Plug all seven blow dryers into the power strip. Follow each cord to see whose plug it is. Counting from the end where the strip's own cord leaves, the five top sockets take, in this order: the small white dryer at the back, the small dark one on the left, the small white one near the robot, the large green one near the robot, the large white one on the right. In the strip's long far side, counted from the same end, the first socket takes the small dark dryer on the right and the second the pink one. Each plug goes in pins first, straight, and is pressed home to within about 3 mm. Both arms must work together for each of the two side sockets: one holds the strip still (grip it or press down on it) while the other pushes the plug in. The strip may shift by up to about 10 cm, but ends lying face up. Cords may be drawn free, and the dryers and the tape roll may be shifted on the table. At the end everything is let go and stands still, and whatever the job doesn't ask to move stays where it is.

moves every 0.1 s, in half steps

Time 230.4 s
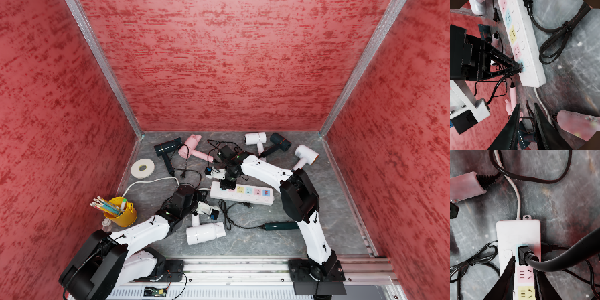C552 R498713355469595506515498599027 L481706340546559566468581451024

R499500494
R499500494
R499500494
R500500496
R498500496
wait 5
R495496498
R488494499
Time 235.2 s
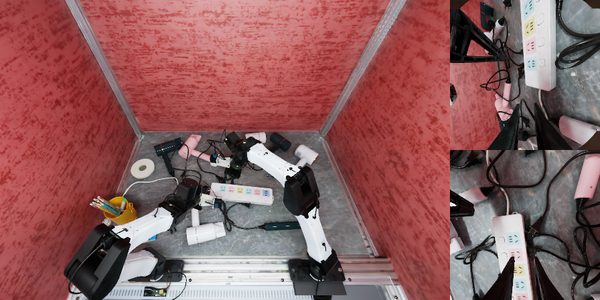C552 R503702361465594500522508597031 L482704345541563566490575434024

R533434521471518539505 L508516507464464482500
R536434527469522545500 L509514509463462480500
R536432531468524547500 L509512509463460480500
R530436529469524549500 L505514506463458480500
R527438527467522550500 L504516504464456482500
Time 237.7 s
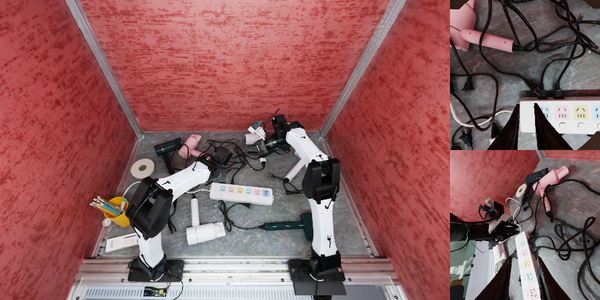C552 R524680381414550494531563571038 L492703365500588548599506490024

L493522499484446499500
L493524499482446500500
L492524497482446500500
L492526497483444502500
L488528495484444504500
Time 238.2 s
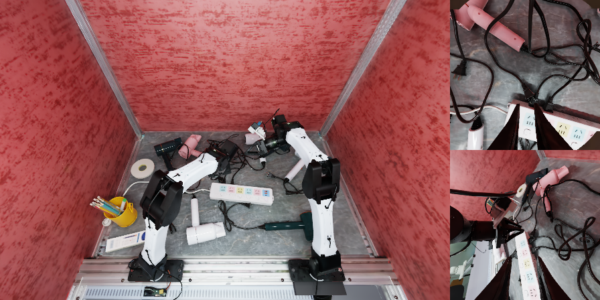C552 R524680381414550494531563571038 L494704370492591541597498523024

L488532495485444505506
L486534494485444505506
L486536494487446509507
L484536490488450511500
L481536489490458512500
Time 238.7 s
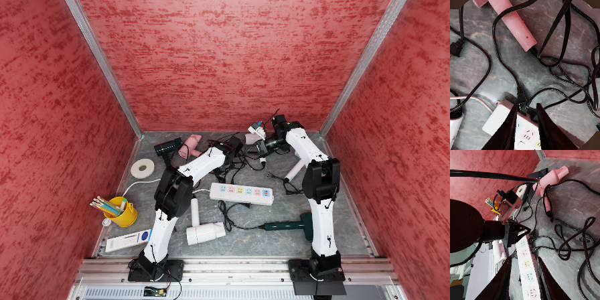C552 R524680381414550494531563571038 L496707374485593534585495553032

L479534486491462513500
L480532488492464515500
L484530490495466516500
L483530488493472517500
L481526480493482517500
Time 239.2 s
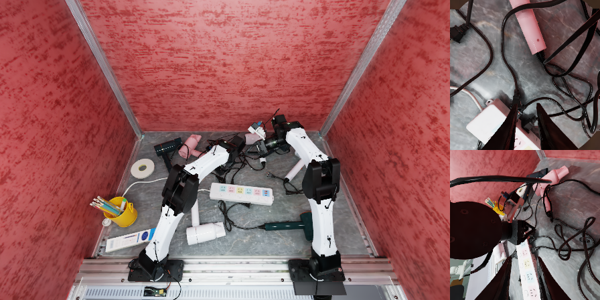C552 R524680381414550494531563571038 L496709376479593530573494568032

L482520478490492516500
L481518476490498516500
L485518479490500516500
L486518480492500515500
L487516482494502514500
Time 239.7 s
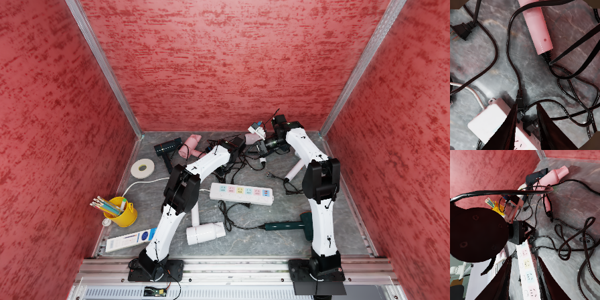C552 R524680381414550494531563571038 L494711375475593528570498572032

L491512487494502510500
L492506493496502506500
L493506495
L497502499
hold
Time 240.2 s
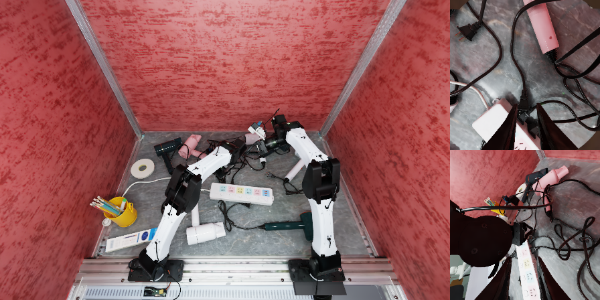C552 R524680381414550494531563571038 L493711373472592526570501571032

hold
L496518500500504500500
L491532500500510500500
L489542501500512500500
R500496500 L496532509504512496500
R500496500 L505510518509510491500
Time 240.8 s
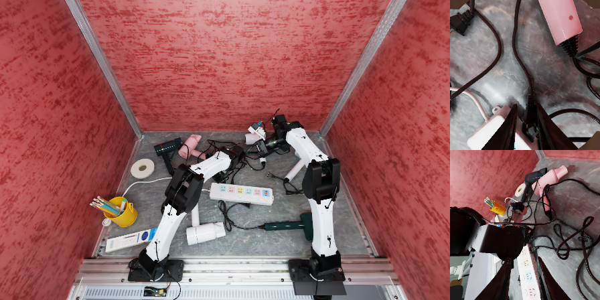C552 R524680381414551494532562572038 L491721370469592524573507568032

R498496501 L505502520509506491500
L504496521509504491500
L505496518507502492500
L503498514505502493500
L501500515505502493500
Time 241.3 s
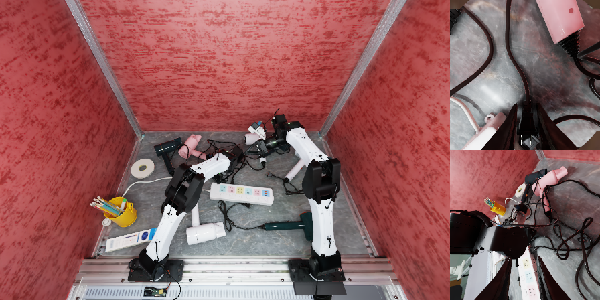C552 R524680381414551494532562572038 L491724372471592527575504566032

L499506512504500494500
L499504512504500494500
L500500509
L499500507
L499498507
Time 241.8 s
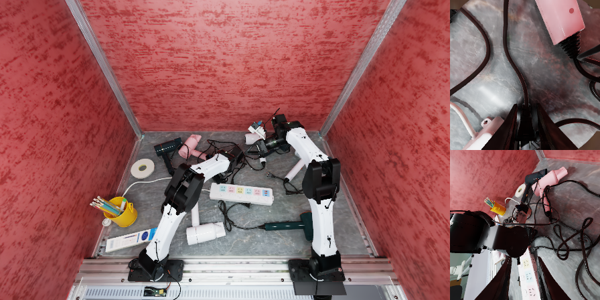C552 R524680381414550494531562572038 L491724373472592528575503566032

L498498505
L501498506
L500498504
hold
hold
hold
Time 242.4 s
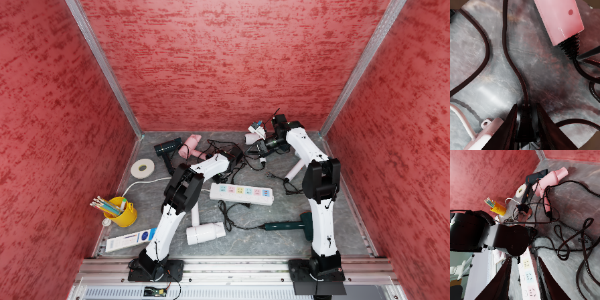C552 R524679381414550494531562572038 L491724373472592528575502566032

hold
hold
hold
hold
L502500499499500498467
L502500499499500498467
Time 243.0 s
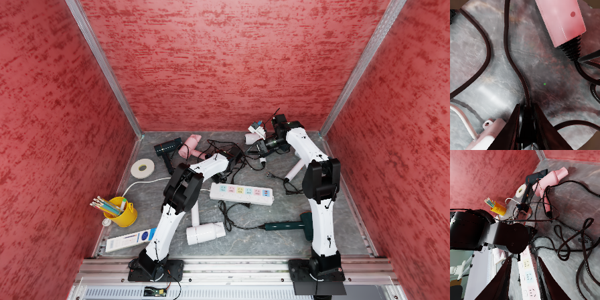C552 R524679381414550494531562572038 L491724373473592527575502566025

L504500500499500498476
L504500500500500500476
L504500500500500500476
L504500500
L504498500
L504500500
hold
L505498502
L505500502501502497478
L505500502501502497478
L505500502502500499478
L504500500
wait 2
L494498510
L488494515
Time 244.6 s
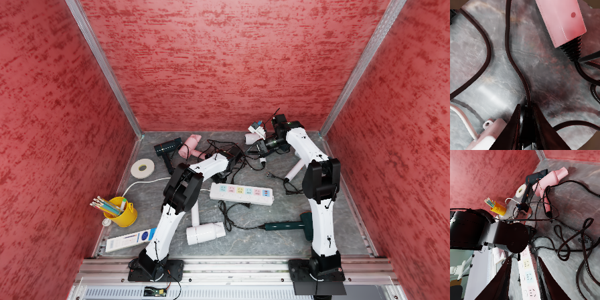C552 R524679381414550494531562572038 L490724373473592527575502566022

L482496522
L476496528
L468498530
L463502528
L463504525
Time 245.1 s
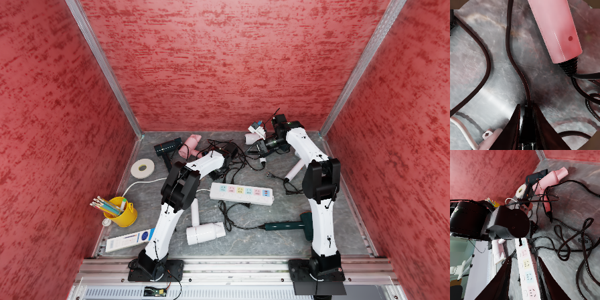C552 R524679381414550494531562572038 L487724378475593528574499567022

L462504523498504505490
L472504516498504505490
L480504510498502505490
L487504506498502505520
L490504503498502505520
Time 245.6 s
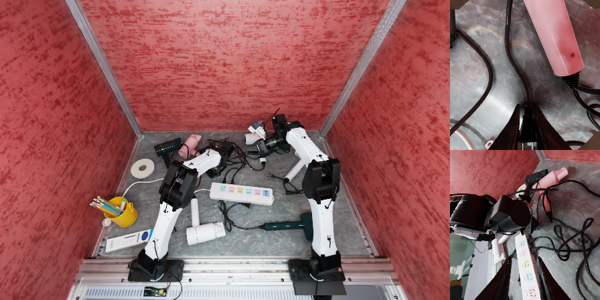C552 R524679381414550494531562572038 L484724380476593528575499567032

L489504501499502507518
L489504501499500507500
L489504501499500507500
L489502501
L495500494
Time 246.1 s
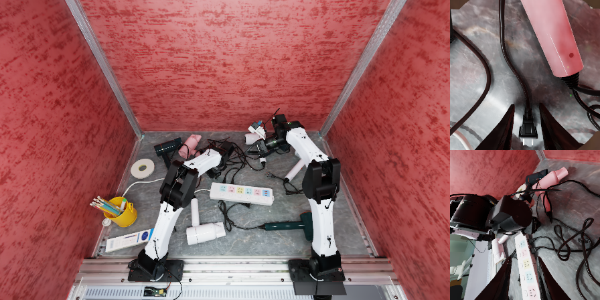C552 R524679381414550494531562572038 L484724380475593528575500566041

L502500486
L504500485
L508500480
L510502475
L512502471
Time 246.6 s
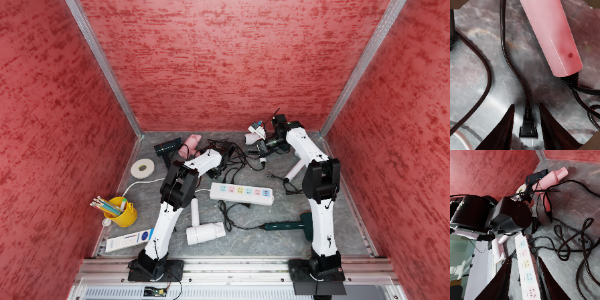C552 R524679381414550494531562572038 L484724380474592529575501566041

L514500470
L516500470
L517500467
L515500468
L512500470
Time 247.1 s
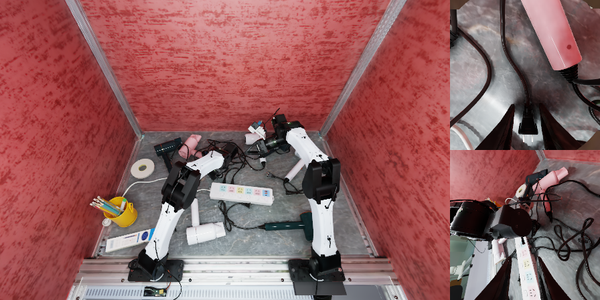C552 R524679381414550494531562572038 L486724379472591530575502566041

L511500472496498496500
L511500472495498494500
L511500472495498494500
L511500472495498494500
L510500475495498494500
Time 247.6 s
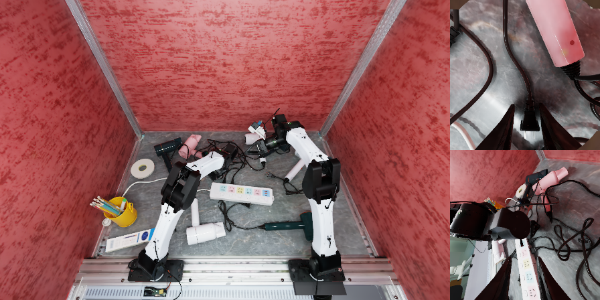C552 R524679381414550494531562572038 L486724378472591530575501566041

L509500482496500496500
L505500488
L504498494
L501498497
hold
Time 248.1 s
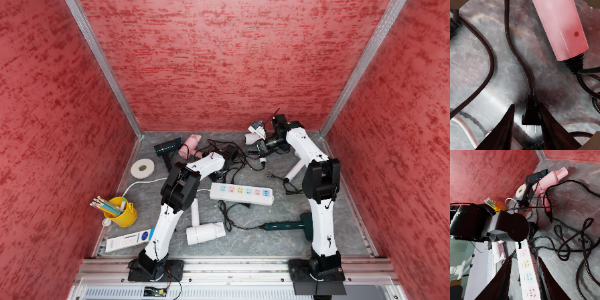C552 R524679381414550494531562572038 L487724376473592529575501566041

hold
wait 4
L505498502
L512498501
L513498500
L515498499
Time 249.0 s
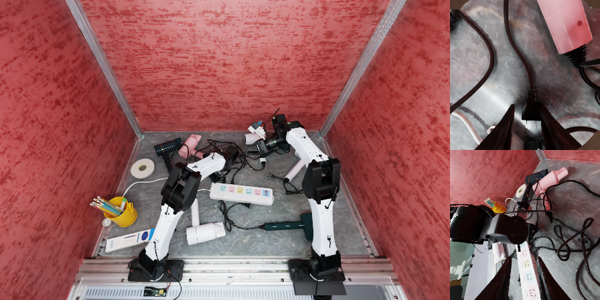C552 R524679381414550494531562572038 L488724374474593527575502566041

L514498502
L513498500
L512500501
L508500503
L507500505503498501460
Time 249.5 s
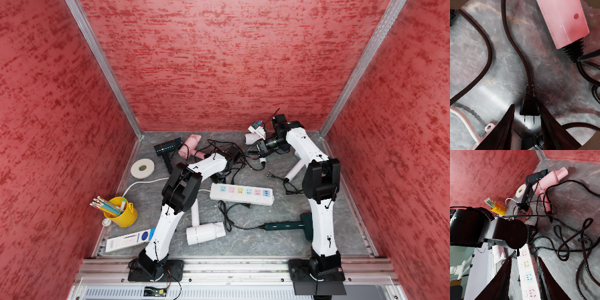C552 R524679381414550494531562572038 L490724373474593527576502565034

L505500506503498501460
L504498509504498500474
L502498513504498500474
L502498513504498500474
L502498513
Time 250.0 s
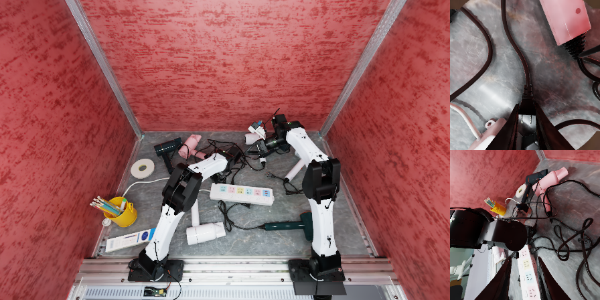C552 R524679381414550494531562572038 L490724372474593526575502566027

L500500513
L498504510
L496506506
L496504504
L496502506
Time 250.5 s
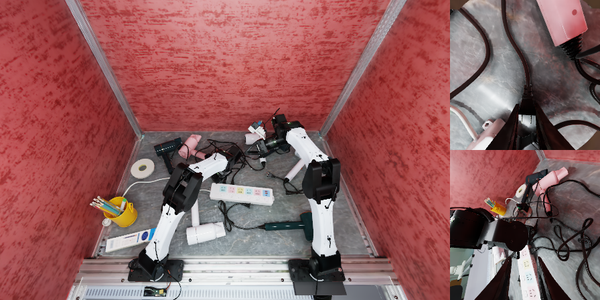C552 R524679381414550494531562572038 L491724373475593526575502566027

L496500506
L496500504
L497498504
hold
hold
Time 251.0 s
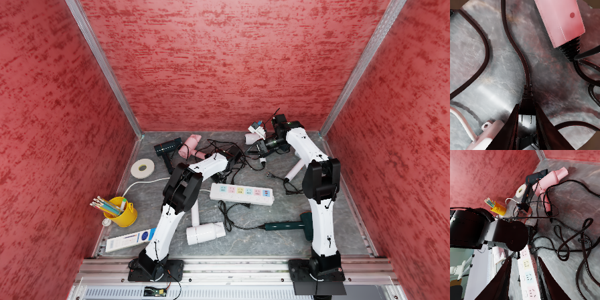C552 R524679381414550494531562572038 L491724373474593527575501566027

hold
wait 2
L503482496
L504462494
L505448488503510496490
L506440486506520495490
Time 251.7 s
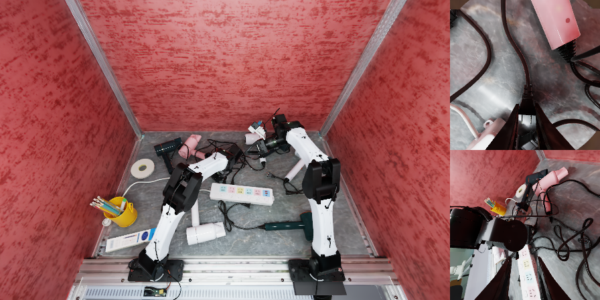C552 R524679381414550494531562572038 L490723373474593527576502565027

L507440483513528494490
L513436487518536491490
L520440495519540488490
L521448501521540487490
L522454504521542487490
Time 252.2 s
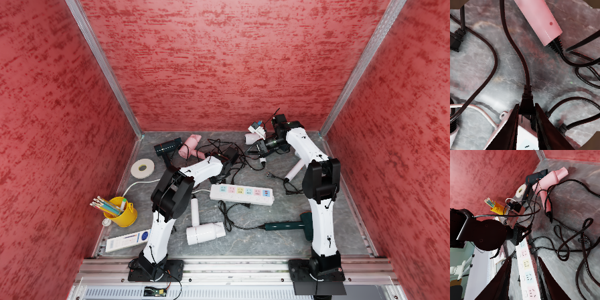C552 R524679381414550494531562572038 L489717370481591537586498551027

L523456502520542486490
L528454502521544485490
L530452503522546482490
L531452504523546484490
L532452506525546483490
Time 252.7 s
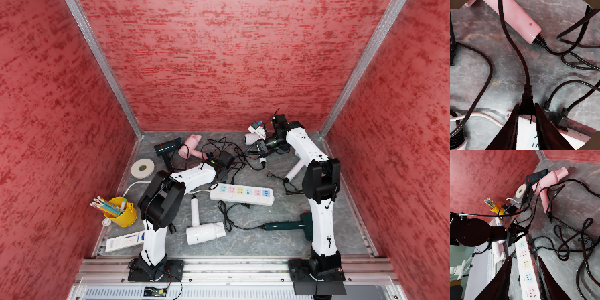C552 R524679381414550494531562572039 L490714368493588547595492529027

L533452508526546485490
L532454506529544486490
L532450506532546488490
L530448507535546489490
L531444509538548490490
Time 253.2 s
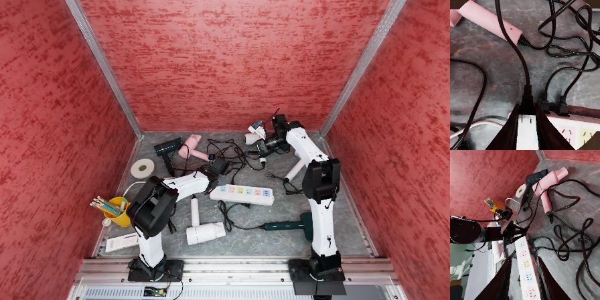C552 R524679381414550494531562572039 L492713366505582556599490505027

L535440512539548489490
L535436512545548491490
L537434511547550492490
L537432511550550493490
L538430510551550495490
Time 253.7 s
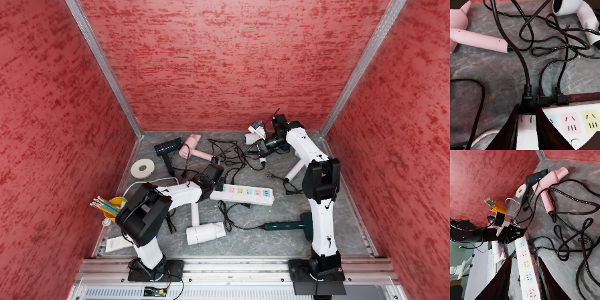C552 R524679381414550494531562572039 L492711364516573566598494482027

L538426510554548495490
L538426508556548496490
R483512479497498499500 L538424508557546498490
R465524457493496499500 L537424506558546500490
R467524456492496497500 L533424508547536496490
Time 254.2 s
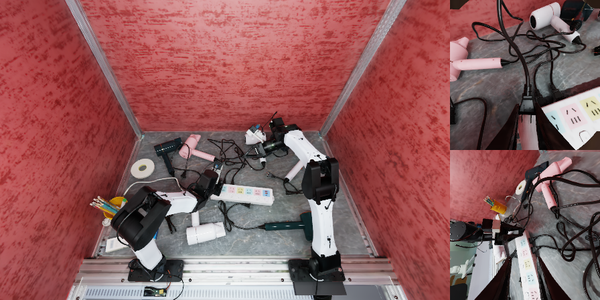C552 R521685377414550490531567568039 L494709363529558577591509459027

R458510452499494498500 L532422506549534495490
R459492458506494499500 L531422504550534497490
R469490464506496499500 L528430502545530495490
R468492467506496499500 L527432500543528496490
R473496473506498499500 L527434500542526495490
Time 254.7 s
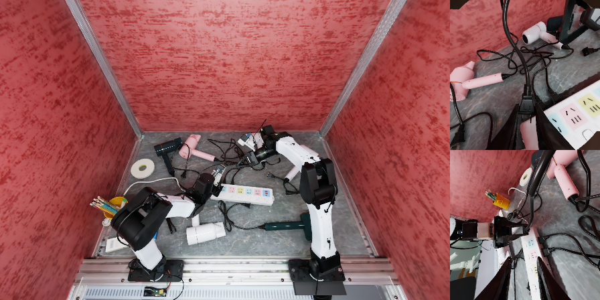C552 R514689369415550483528569566039 L496704364536546581585520451027

R478500473505500497500 L523442497538526496490
R479496477505500497500 L522450495534524496490
R486490485508500498500 L521456496530520496490
R486484494508500498500 L520464495521518494490
R487484500509500500500 L520466495517516494490
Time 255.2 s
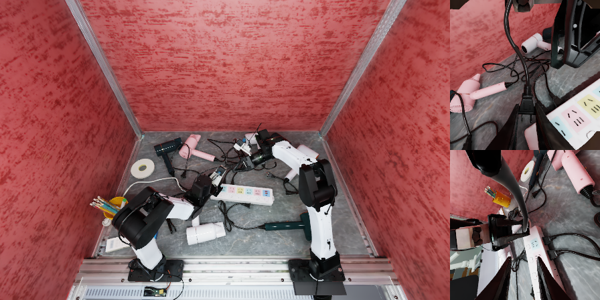C552 R509692364416551481528571565039 L496701364540536584581529449027

R485484501508500498500 L520468495513514491490
R482484500508500498500 L521468494512514492490
R480486501508500498500 L521470492512514492490
R479488504508500498500 L520470495512514492490
R485488505508500498500 L518470495512512492490
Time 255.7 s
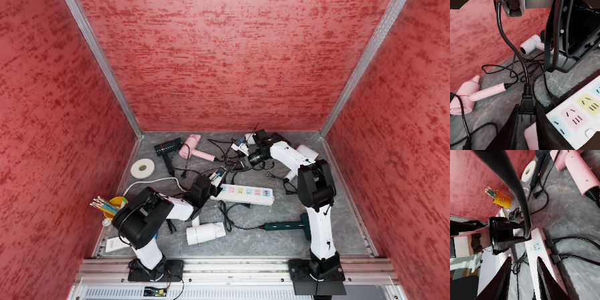C552 R507691364416550481527571565039 L497700364543534584580530447027

R491488504508502498500 L515470499510508493490
R495492503507502496500 L512474501508506494490
R496496502507500496500 L509480500506504495490
R497496499504500496500 L507482501504502496490
R498498496504500496500 L504484503
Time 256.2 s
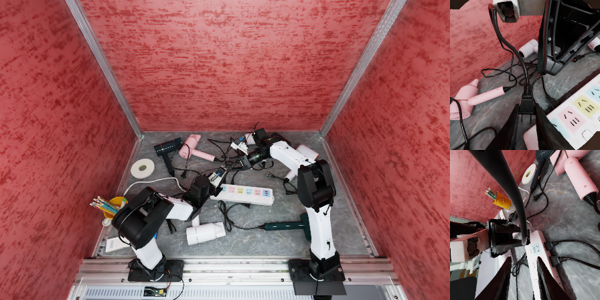C552 R506690365415550482527570566039 L498699363546531583579529446027

R498496496 L504486503
R498496496 L504486503
R498494496 L501492502
R502492499 L500496500
R502494499
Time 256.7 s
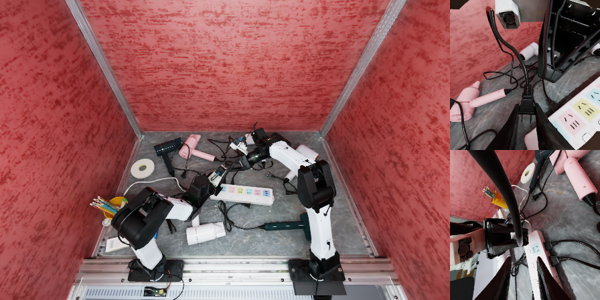C552 R505690365416552483529568568039 L498697364546529584579529446027

hold
hold
L500504500
hold
hold
L500504500
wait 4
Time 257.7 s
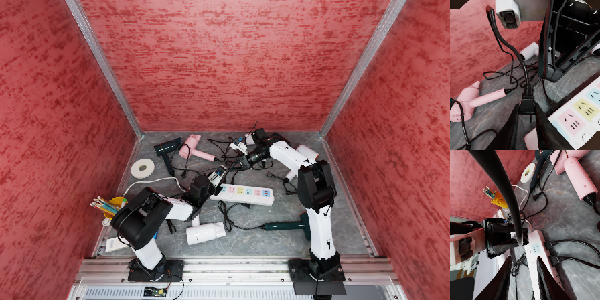C552 R506690365417552483529568568039 L498697364546529584579529446027

hold
hold
R486500503
R474502506
R471502508503498501500
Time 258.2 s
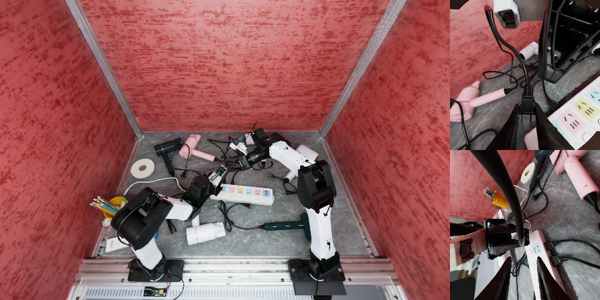C552 R505690364417552482529569567039 L498697364546530584579529446027

R464504509504498500496
R464508514
R468514516
R471518519
R471522519506500499500
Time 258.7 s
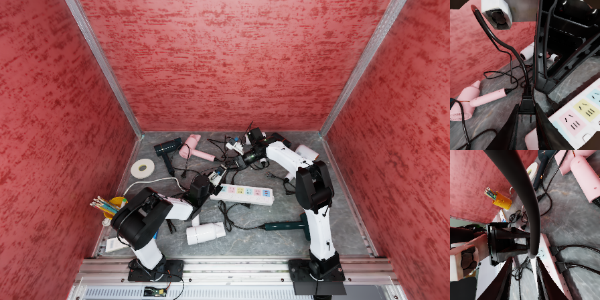C552 R501689363417552482529569567035 L498697364546529584580529447027

R471526517506500499500
R470526515506500499500
R474526515
R479526515
R482526513
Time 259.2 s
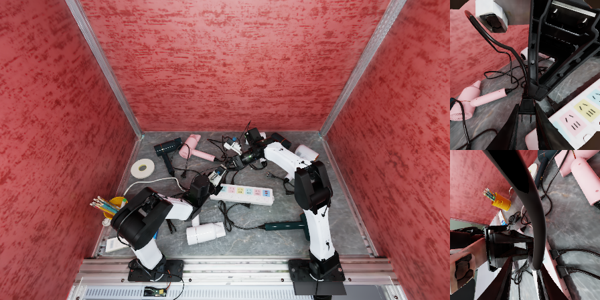C552 R499689364417553483529568567035 L498697364545529584580529447027

R484526513
R484526513 L501502497
R486526512
R488524508 L501502497
R494516505
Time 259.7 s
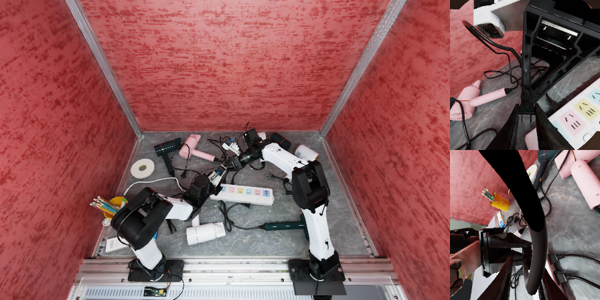C552 R497692365416552483528567569035 L498697364545530584580529447027

R499508503
R501504502
hold
hold
hold
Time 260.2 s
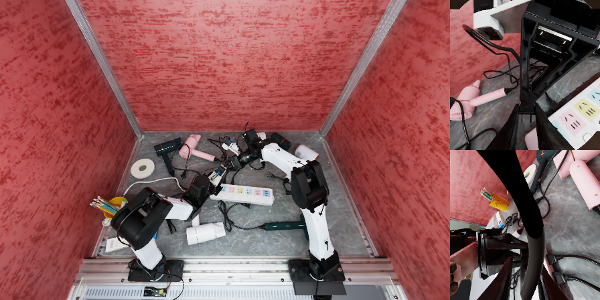C552 R496692366417553484529567569035 L498697364545530584580529447027

hold
R496506497
R492510497
R492508497
R493508499
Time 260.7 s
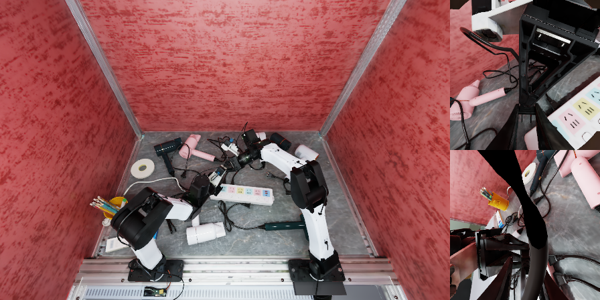C552 R496693365417553483529567569035 L498697364546530584579529446027

R496504502501500502465
R498504501501500502465
R498502501499500503486
R496502497499498503488
R496500497499498503488
R497500499499500503488
hold
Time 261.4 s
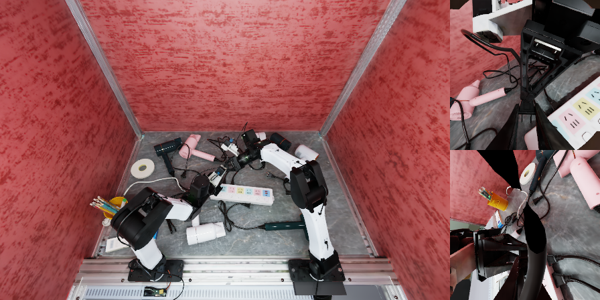C552 R496693366417554484529566569013 L498697364546530584579529446027

hold
hold
hold
hold
L504498500
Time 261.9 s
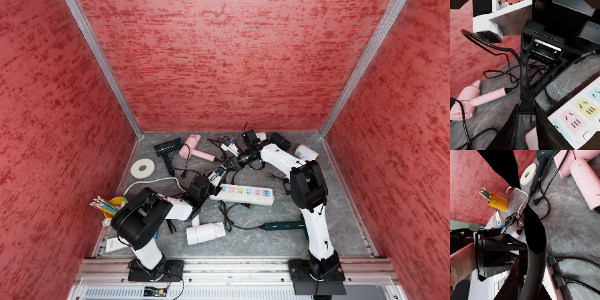C552 R496694366417553484529566569013 L498697364545530584579530447027

L504498500
L503498501
L503498501
L503496501
L503496501
L503498501
L503498501
L503498501502500499516
L503498501502500499516
L503498501502500499514
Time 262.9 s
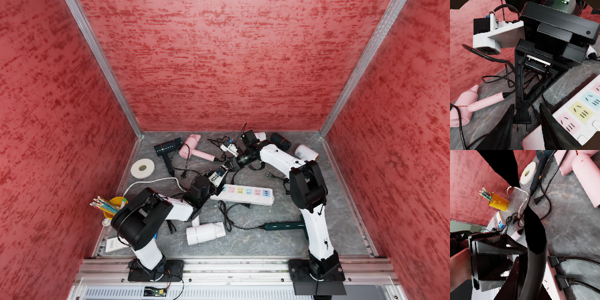C552 R495694364417553482529568567013 L501694363550525583578529445041

R506498504 L483516506494492505500
R509496509505498502490 L479524506490490507500
R509496509505498502490 L474530506489490510500
R505496506505498502490 L461526484489490510500
R504494504 L453518461492492506500
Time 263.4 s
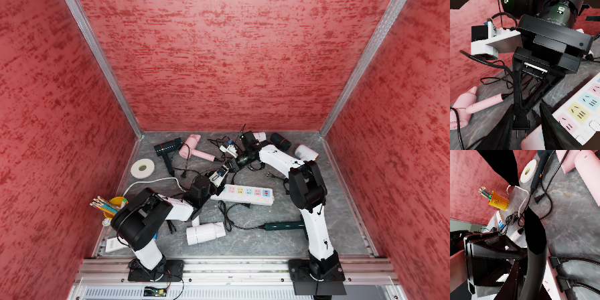C552 R494695364417553482529568567013 L501694363551526582577529443042

R504492504 L448516446497496517500
R504492504 L448520446501502529500
R504492504 L461526457505508542500
R502492504 L467534465506510548500
R499496494513496491490 L471542470505512554495
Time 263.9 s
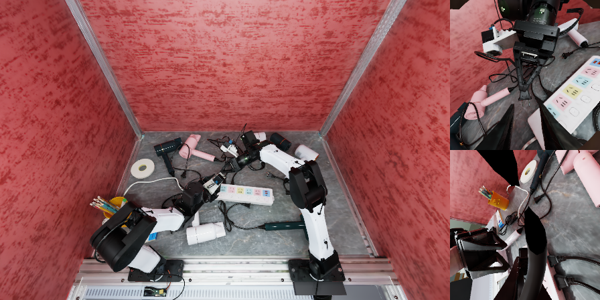C552 R495695364417553482528567568013 L495693354550529582570543443041

R497500486523490479490 L474546471506514555495
R498504479534486470490 L474546471506516557495
R499504476540484464490 L474546471506518557500
R501504470544482462490 L474546471506518557500
R506498472546480461490 L474544471506520555500
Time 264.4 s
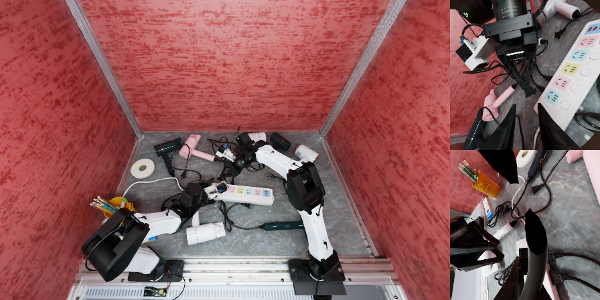C552 R495700360428568483530551580013 L492696351548537579547566441036

R510488479548480462490 L476544470506520555495
R511484481548478462490 L475544468506522555495
R509484482548476462490 L477546467505524554500
R509484482548476462490 L475548468505524554500
R511482481547474461490 L477548467505526554500
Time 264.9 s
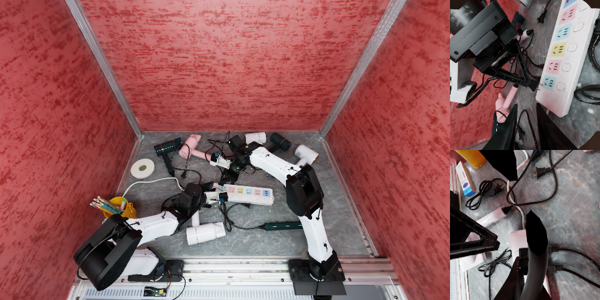C552 R495703355447584490524526593013 L490699347547544576517580443031

R512482483546474461490 L478546464505526554500
R512486487542476468490 L478544464503526550494
R512490492536480473490 L478542466501524547494
R512492496531486478490 L478542471500522540500
R513496498523492484490 L481542471497518535500
